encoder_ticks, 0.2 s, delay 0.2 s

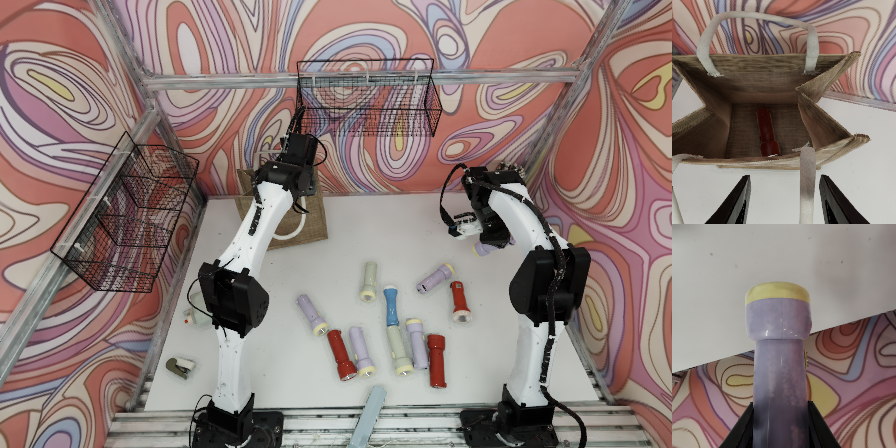R joints 3 123 117 -84 32 -69, 417 -370 164, 2 -53 -85, 95 -25 18, 36. L joints -19 124 134 -60 -23 -23, 536 190 270, 68 18 -71, 23 -97 -2, 52. Camera -94 65 882, 63 1 -78, -1 -100 -2
2086,3447,3377,1089,2411,1260,36,1832,3454,3569,1361,1786,1781,52

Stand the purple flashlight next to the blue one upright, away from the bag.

2050,3515,3420,1110,2569,1128,0,1832,3454,3569,1361,1786,1781,52
